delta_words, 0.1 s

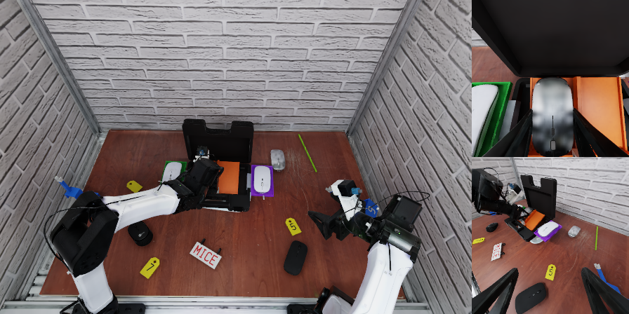R 251 639 355, -56 41 72, 79 1 61, 92. L -94 756 537, 6 60 80, 100 0 -7, 56. Camera 881, 1 77 63, 100 -2 0

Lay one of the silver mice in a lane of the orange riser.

R open 1 L down 1 tipaway 0 close 7
